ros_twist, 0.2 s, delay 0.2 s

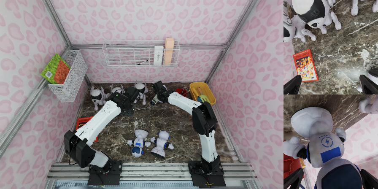R 501 -73 136, 76 -16 -64, 52 74 43, 96. L 291 213 220, 43 27 -86, -13 -92 -36, 97. Camera -116 70 884, 62 2 -79, 1 -100 -1

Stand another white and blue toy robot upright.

right_twist: {linear: {x: -0.099, y: -0.003, z: 0.073}, angular: {x: 0.12, y: 0.08, z: 0.04}}
right_gripper: {position: 0.097}
left_twist: {linear: {x: 0.000, y: 0.000, z: 0.000}, angular: {x: 0.00, y: 0.00, z: 0.00}}
left_gripper: {position: 0.097}
